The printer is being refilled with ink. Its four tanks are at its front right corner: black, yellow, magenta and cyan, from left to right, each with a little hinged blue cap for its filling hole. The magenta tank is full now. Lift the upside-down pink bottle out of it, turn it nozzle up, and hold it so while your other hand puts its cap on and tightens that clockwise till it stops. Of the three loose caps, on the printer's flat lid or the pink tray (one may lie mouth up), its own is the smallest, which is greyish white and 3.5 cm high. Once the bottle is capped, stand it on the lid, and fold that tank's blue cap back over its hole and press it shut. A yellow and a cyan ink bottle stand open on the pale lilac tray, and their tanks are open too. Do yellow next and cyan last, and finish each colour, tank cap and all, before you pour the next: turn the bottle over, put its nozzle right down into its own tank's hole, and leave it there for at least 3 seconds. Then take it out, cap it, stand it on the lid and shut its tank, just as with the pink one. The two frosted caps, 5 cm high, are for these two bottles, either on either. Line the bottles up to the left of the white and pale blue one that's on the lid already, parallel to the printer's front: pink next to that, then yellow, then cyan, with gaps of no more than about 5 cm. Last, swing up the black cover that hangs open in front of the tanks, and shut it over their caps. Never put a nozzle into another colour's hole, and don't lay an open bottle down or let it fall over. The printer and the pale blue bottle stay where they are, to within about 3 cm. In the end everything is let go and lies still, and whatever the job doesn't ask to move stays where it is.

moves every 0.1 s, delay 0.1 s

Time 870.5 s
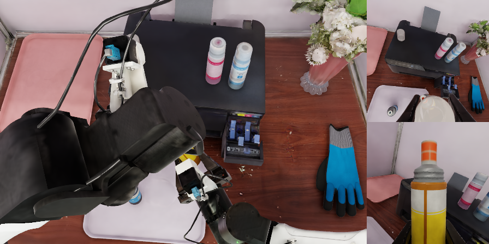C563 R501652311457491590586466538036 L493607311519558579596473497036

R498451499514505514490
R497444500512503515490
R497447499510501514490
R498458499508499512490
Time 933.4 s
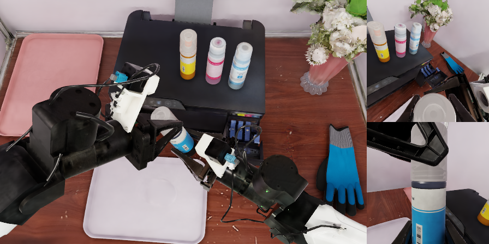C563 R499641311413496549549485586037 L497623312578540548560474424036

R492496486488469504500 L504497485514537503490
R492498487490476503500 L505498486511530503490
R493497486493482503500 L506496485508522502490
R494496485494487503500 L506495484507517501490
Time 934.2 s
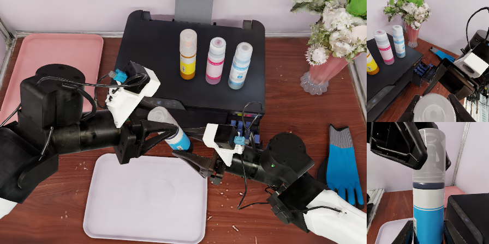C563 R499641310405498530530494595037 L496623311586539531540483410036

R496497493498494502500 L506496492503509499490
R497498495499496501500 L505498494501506499490
R498497498 L505498496500504498490
R499496499 L504496498500502498490
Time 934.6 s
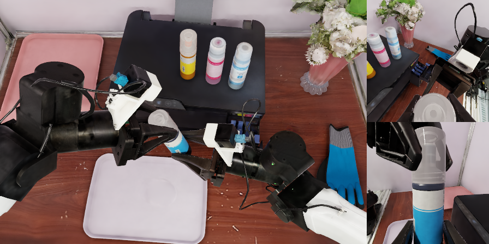C563 R498641308403498525525499597036 L496623309588540527535485407036

R499496500 L503496500
R499496501 L503497501
R499496501 L503497501
R499497501 L503498501
R499497501 L502498501
R499497501 L502498501
R499498501 L502498501
R500498501 L503498500
R500498500 L503498500
R500498500 L503498500
R500498500 L503498500
R500498500 L503498500
R500498500 L502498501
L502499500
R500498500502501500522 L503499500
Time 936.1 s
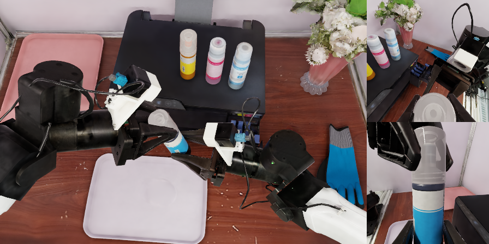C563 R498641308403497525525499597036 L496623309588539526534486407036

R500498500502501500522 L503499500
R501503502500502499514 L501499502
R504518507496505496500 L495497504500496499490
R504522507494505495500 L494497504500496499490
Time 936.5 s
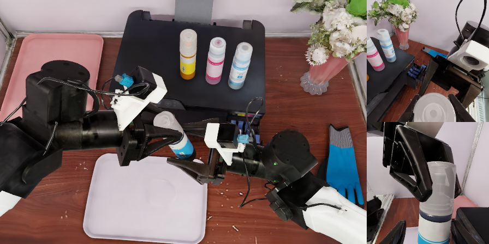C563 R496634306403491520521493598057 L499623308590538523530485406036

R504522507494505495500 L495498502500496500490
R513519504494504493500 L495499501500497500490
R522513501495503492500 L495499501
R535508498495504490500 L496499501
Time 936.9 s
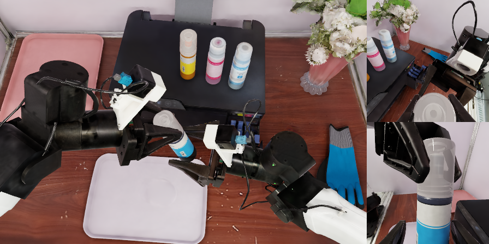C563 R500639308403497525525497597057 L498622308590537524531484406036

R541508494493503488500 L497500502
R530513492492501489500 L498501502
R519521495486503488494 L498503511500498502490
R511525500482507488494 L497505519500497503490
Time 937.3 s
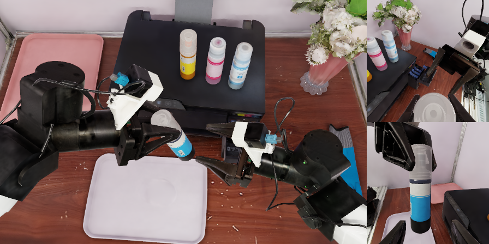C563 R511640307406508532532499595054 L497622309589537526534485407036

R511521503482510488492 L496507533500496505490
R512512505485512490500 L496509542500496507490
R511508505487511491500 L496509544500496507490
R510509505487511492500 L496509542500497508490
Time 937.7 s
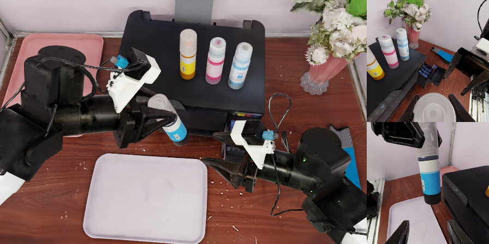C563 R515644309411522541543508590048 L495625323585542532541486410036

R509509504486511492500 L496509540500497508490
R510508504486512492500 L496509542500497508490
R507503503490509495500 L497509529500498506490
R508503503490509495491 L496511529499498506490
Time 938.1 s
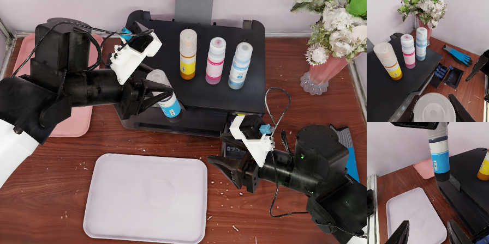C563 R518647310417533546552514584048 L494626335581546536546489412036

R508504502490509495491 L496511532499498507490
R509503503489510494495 L496509542500497508490
R506500502492508496500 L497510532500498507490
R507502503491508496500 L496514530498497507490
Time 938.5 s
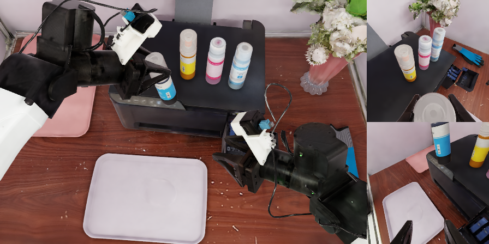C563 R521648311424542550561517578039 L492628346577550540550492414036

R507505503489509495500 L495514531498497507490
R508505504488510494500 L495511541499496507490
R505503503491508496500 L495513532499497506490
R508505503489510495491 L495519531497497507490
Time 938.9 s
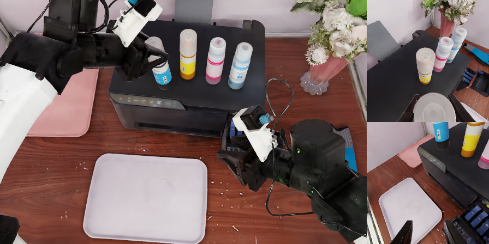C563 R523650312431550552568520571039 L490629357572553544555495417036

R510508504486513493491 L495521531497498508490
R508505504488511494500 L498515526498499506490
R510506504487512493500 L497522517498499505490
R513509503485514492500 L498528506497500504490
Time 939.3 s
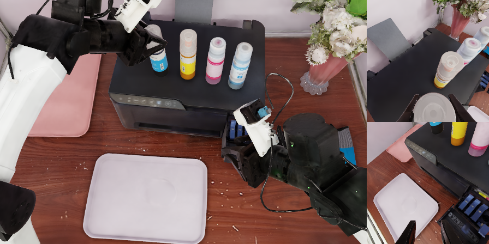C563 R527653313442562553578522559031 L489634365568557546558496419036

R515510504483516491491 L500523503498501503490
R516511504482517490491 L501515502
R517513503482518490491 L502503503
R518514503481519489500 L502503502
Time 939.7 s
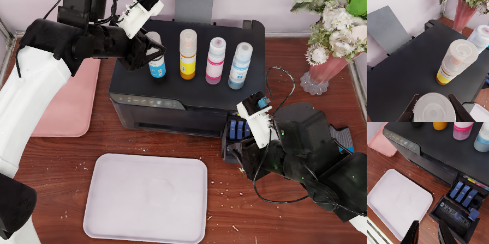C563 R530655315455574551587522544021 L489637365567559545558496419036

R518514502481519489493 L501504501
R519514502481519489495 L502504501
R519514501481519489493 L502508501
R520514500481519488500 L501513501
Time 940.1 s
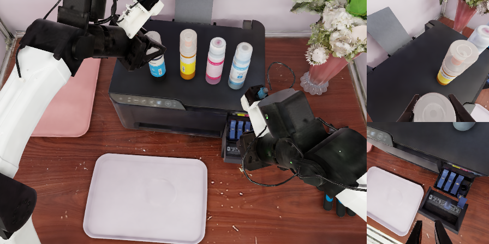C563 R535659317474587542596517523011 L489638366567558546558498418036

R521513500481519488500 L501512500
R522513500481520488500 L500512498
R523513500481520488500 L499512496496500502519
R523513499481520488500 L498512495495500502519
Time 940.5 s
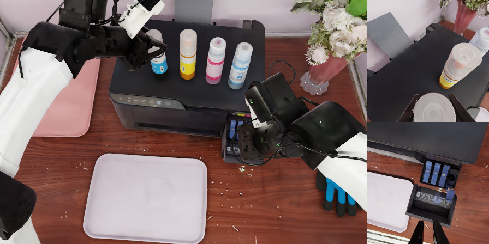C563 R539662318489594531599510506010 L489638367568556547557499418039

R520511498484517489490 L498512495495500502515
R518508496486514491490 L498511495495500502500
R514505494491509493500 L493507492495500502500
R510502495494506495500 L489502489496500501500
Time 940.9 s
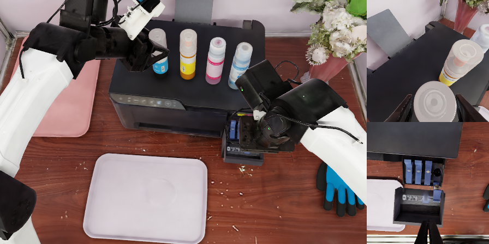C563 R543664319500598520600502493000 L489639366567558546557498418053

R507501496496504497500 L484497487
R505501497497503498500 L482490485
R504501498497502498500 L484482484
R504501499497502498500 L488480484502502498500
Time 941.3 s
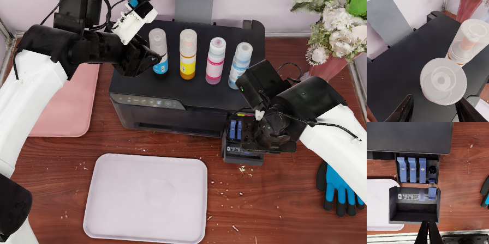C563 R543665318501598519600501491000 L483641364565561545559496419053

R504501499498502498500 L491483485502502498500
R503501500 L493488487
R502501499 L494491489
L494490489
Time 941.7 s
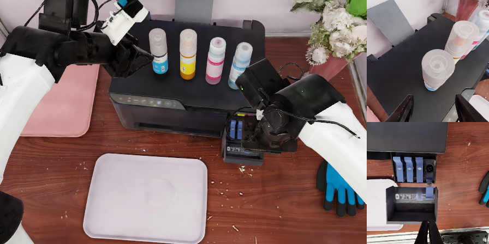C563 R544665318503598517599499489000 L480638361565560546559497419053

L494489489
L495488489
L498489491
L500491492
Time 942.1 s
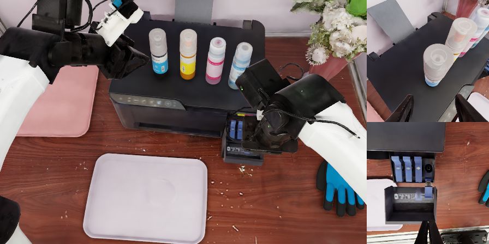C563 R544665318503598517599499489000 L478637360565560546559497419053

L501492493
L501492493
L501492494
L500492495
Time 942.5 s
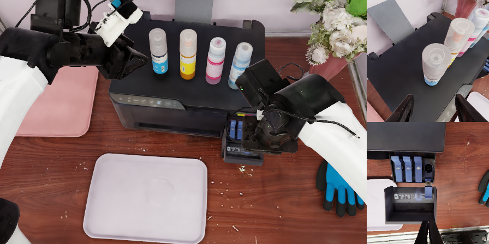C563 R544665318503598517599499489000 L479637359566560545558497419053

L500494496
L500497498
hold
hold
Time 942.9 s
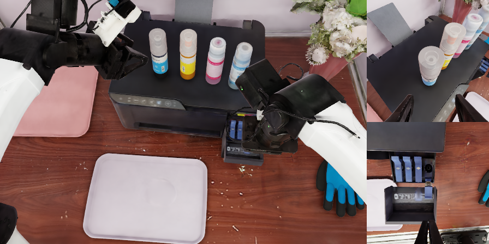C563 R544665318503598517599499489000 L479635358567559545558497418053

L500502501
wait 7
R500509501 L494501497
R500519502 L487501493
R501525505501500500500 L476500484
R501525508 L469494476
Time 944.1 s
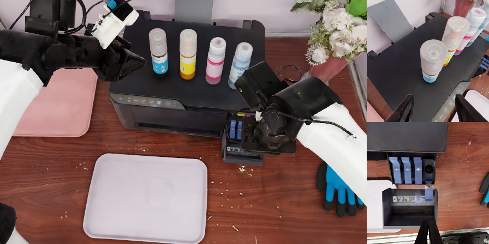C563 R545670318504599516599498488000 L473638356566561544559495419053

R500514510503500501500 L478490479
R500506515507499500500 L484489483503503499500
R501501518511499499500 L489494485502504499500
R503499525516499498500 L493500489
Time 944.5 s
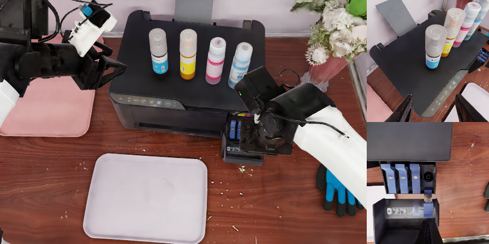C563 R545672320503598519599499488000 L467635352566559546559497419053

R504497534522499497500 L496500492
R505497544526500496500 L502496495
R505496549527500496500 L502496495
R504495544524500497500 L502496496
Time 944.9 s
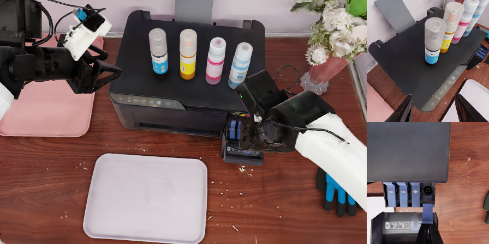C563 R546674328506594534599498489000 L466636351567560545558496419053

R503495539521500498500 L502496496
R501493528516500499500 L501496497
R500492521512500500500 L501497498
R500490516509500500500 L501499499
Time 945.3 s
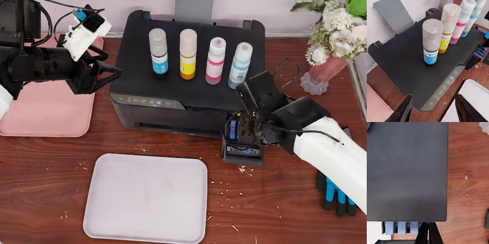C563 R547675335507589546599498489000 L466635350567559545557496418053

R500493510506500500500
R500495505504500500500
R500496504503500500500
R500501503
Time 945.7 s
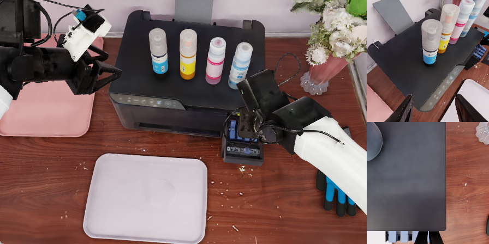C563 R547674337507587549599498488000 L466635350568559544557496418053

R500506501
R500511499
R500513498
R500515497
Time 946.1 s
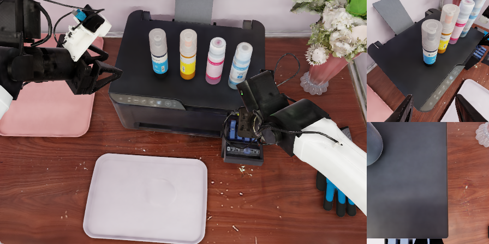C563 R547676338508586551599498488000 L466635350568559544557496418053

R500516497
R500519495
R500524495497499500500
R501524494496499499500
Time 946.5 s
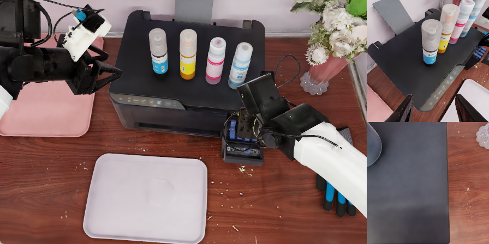C563 R547676339506583555599501488000 L466635350568559544557496418053

R501523494495499499500
R501523494493499498500
R501524494493499498500
R501524494493499498500
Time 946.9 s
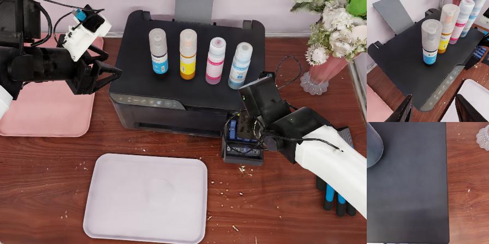C563 R547676339506583556599501488000 L466635350568559544557496418053

R501524493493499498500
R501514494493499498500
R501504494493499498500
R499490489493499498500
R498477484494499498500
R497468482496499499500
R493471474499500499500
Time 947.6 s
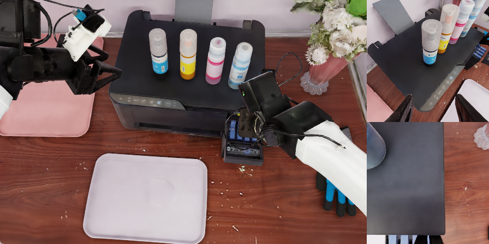C563 R546670337507584553599499489000 L466635350568559544557496418053

R491475468502500500500
R491481466503501500500
R495485471503502499500
R498492475501503498500
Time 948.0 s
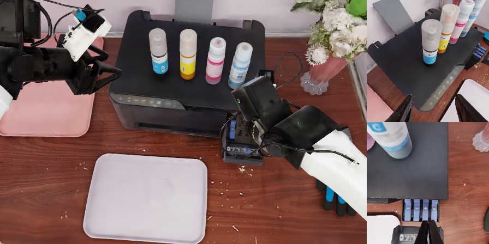C563 R542663331505582557600500491000 L466635350568559544557496418053

R501498482499503498500
R502499484499503499500
R502498485500502499500
R500497484
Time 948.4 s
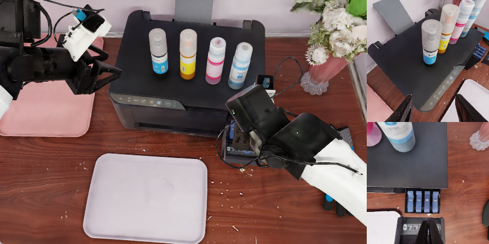C563 R541662328507581558599499489000 L466635350568559544557496418053

R499496484501501499500
R500496485
R500497485
R502498487
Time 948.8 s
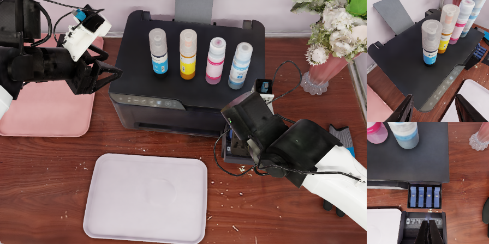C563 R540661325507580560599499490000 L466635350568559545557496418053

R503499490
R504499492
R503498492
R503498492
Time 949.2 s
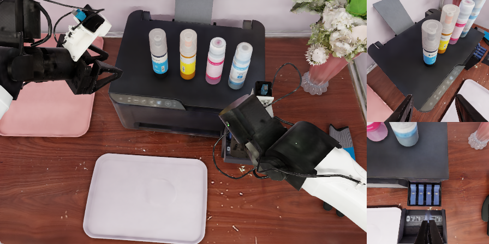C563 R540661324508580559599498489000 L466635350568559545557496418053

R503498493
R502499494
R501500496
R500501498
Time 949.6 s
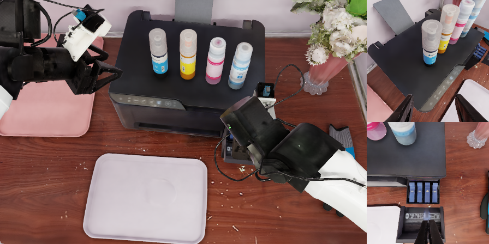C563 R541660322508580559599498488000 L466635350568559545557496418053

hold
hold
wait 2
R497503492503500500500
R495506483504500500500
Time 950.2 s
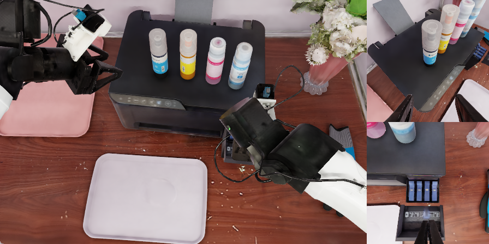C563 R541661322509580559599497488000 L466635350568559545557496418053

R491509471507500500500
R490508467509501501500
R491508468510503501500
R495519479511505501500
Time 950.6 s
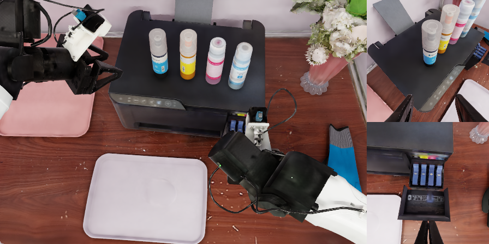C563 R536666309507576565600496493000 L466635350568559545557496418053

R500530489512506501500
R502537495512506501500
R500531511512504503500
R497524526512503505500
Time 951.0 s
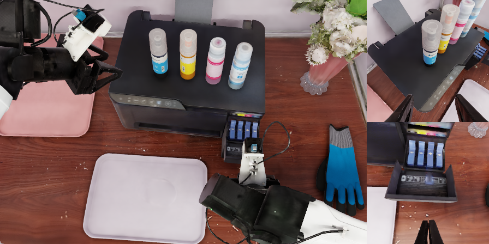C563 R538678304512572569599492491000 L466635350568559545557496418053

R495503533510502505500
R495486533507501504500
R492471528505499503500
R493464525504498502500
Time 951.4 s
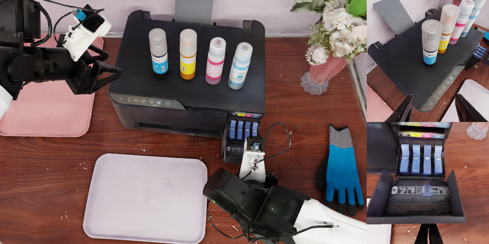C563 R540679312512567573599496487000 L466635350568559545557496418053

R494465526501498502500
R497471527497498501500
R500481529493498500500
R499489530490497499500
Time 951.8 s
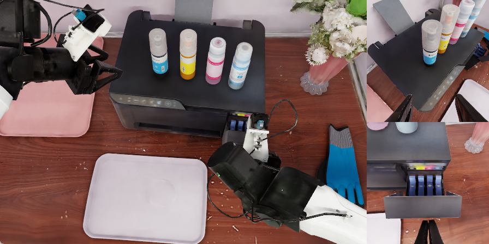C563 R539667321511566574599500485000 L466635350568559545557496418053

R499499528489496499500
R497503526489495500500
R496506521489495501500
R495506518489495502500
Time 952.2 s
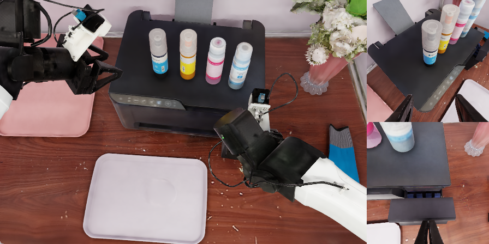C563 R541667329512573567599498484000 L466635350568559545557496418053

R495507514492495502500
R495507512494495502500
R495508511496496501500
R495508512498497501500
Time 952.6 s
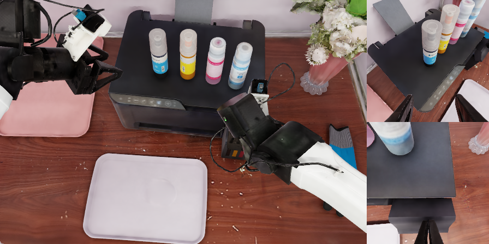C563 R541669332511577563599497486000 L466635350568559545557496418053

R494507513499497502500
R494508515500498502500
R494508514500498502500
R494508514500499503500
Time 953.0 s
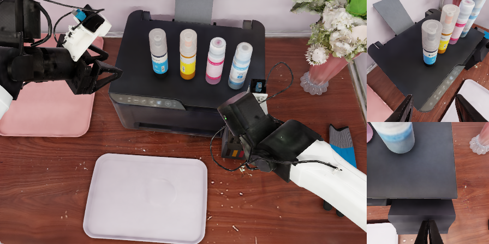C563 R541669332511577562599496488000 L466635350568559545557496418053

R494502510501499503500
R493495506501499503500
R492483495502499503514
R491471483503499503512
R491467476502499502540
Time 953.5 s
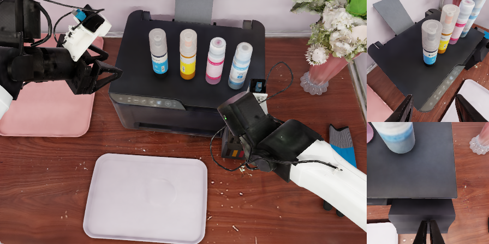C563 R540668331510578562599496489012 L466635350568559545557496418053

R495469475502500502533
R500477479500502501519
R502486483
R501489486
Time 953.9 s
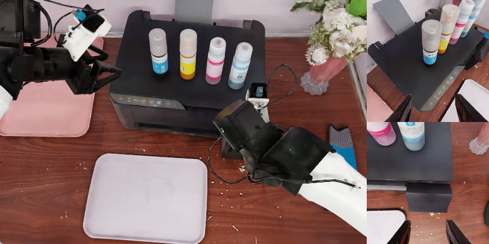C563 R538660323509577563599497490044 L466635350568559545557496418053

R501490490
R501489492500501501515
R500488494501501502515
R499487494501501502508
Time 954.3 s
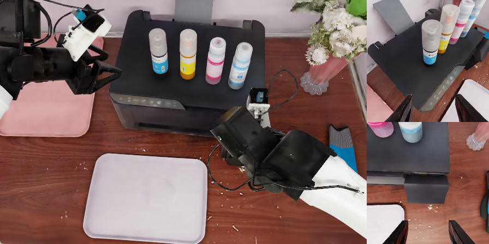C563 R538660320510578562599496489059 L466635350568559545557496418053

R498487493
R499487493
R499489495
R500490498
